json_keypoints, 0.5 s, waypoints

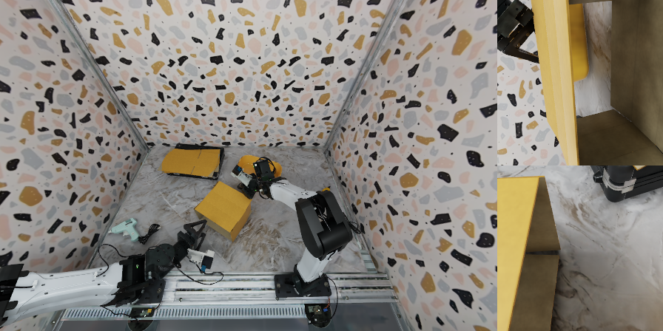R 380 -76 105, 37 65 -67, 87 -49 0, 0. L 175 64 129, 75 -58 -31, -24 20 -95, 84. Camera -62 -91 791, 64 -3 -77, -3 -100 2
{"right": {"points": [335.4, -153.4, 184.7, 371.3, -70.8, 104.7, 388.7, -80.7, 104.8]}, "left": {"points": [84.3, 133.3, 166.4, 162.4, 73.8, 80.0, 186.9, 53.3, 178.5]}}

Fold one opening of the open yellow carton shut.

{"right": {"points": [332.7, -153.5, 182.0, 366.3, -72.0, 100.0, 383.7, -81.9, 99.7]}, "left": {"points": [84.3, 132.2, 167.3, 162.5, 72.2, 81.4, 188.2, 53.9, 180.4]}}
